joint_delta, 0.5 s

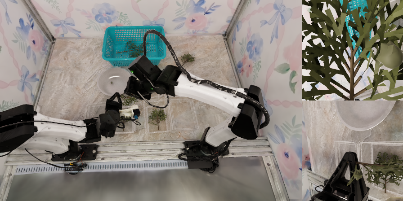R joints 58 83 73 -40 -6 66, 196 38 214, 25 60 -76, -3 -78 -62, 24. L joints -73 73 15 38 -65 85, 222 102 144, 98 -11 -16, -13 24 -96, 7. Camera -169 -39 838, 46 -2 -89, -4 -100 0

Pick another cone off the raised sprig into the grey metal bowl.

R529544459591530571499 L500500500500500500493
